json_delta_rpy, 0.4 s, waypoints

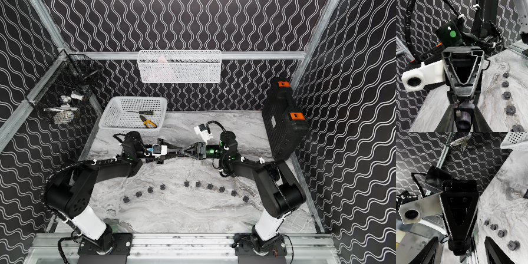R 300 -3 225, 0 100 -1, 47 -1 -88, 57. L 299 15 227, 0 -100 0, -88 0 -48, 22. Camera -125 -62 879, 63 0 -78, 0 -100 0

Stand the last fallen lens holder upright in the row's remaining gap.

{"right": {"position": {"x": 0.1, "y": 2.3, "z": 3.1}, "rotation": {"roll": 0.0, "pitch": 0.1, "yaw": -0.4}, "grip": 0.62}, "left": {"position": {"x": 0.0, "y": 0.0, "z": 0.1}, "grip": 0.19}}
